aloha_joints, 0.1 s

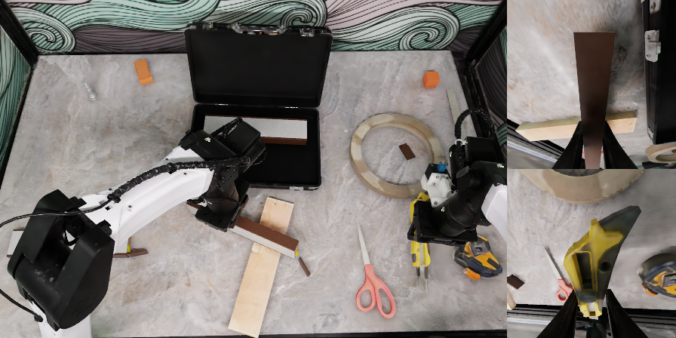R joints -8 86 55 -61 -6 -3, 237 -318 80, 1 10 -99, -7 -99 -10, 35. L joints -39 113 85 -60 6 -103, 278 52 65, -4 -10 -99, 90 -44 1, 22. Camera -1 7 840, 45 0 -89, 0 -100 0
[-0.682, 1.980, 1.478, -1.044, 0.109, -1.806, 0.24, -0.132, 1.496, 0.966, -1.066, -0.104, -0.056, 0.38]

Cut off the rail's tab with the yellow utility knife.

[-0.682, 1.986, 1.476, -1.044, 0.100, -1.807, 0.00, -0.116, 1.602, 0.995, -1.149, 0.015, -0.074, 0.00]
